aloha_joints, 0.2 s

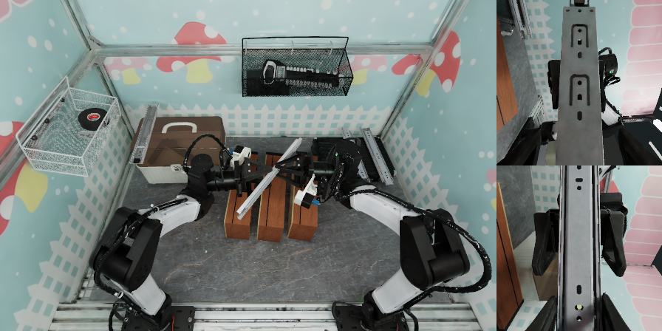R joints 17 94 58 32 -70 -97, 342 -41 274, 7 100 -3, -7 4 100, 40. L joints -25 95 52 49 62 -92, 315 -2 272, 6 -100 6, -6 5 100, 72. Camera -127 57 873, 63 -1 -78, 0 -100 1
[-0.443, 1.652, 0.905, 0.861, 1.081, -1.607, 0.73, 0.292, 1.633, 1.005, 0.567, -1.228, -1.700, 0.41]

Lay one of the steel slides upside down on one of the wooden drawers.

[-0.446, 1.658, 0.906, 0.862, 1.066, -1.609, 0.74, 0.292, 1.633, 1.005, 0.567, -1.228, -1.700, 0.00]
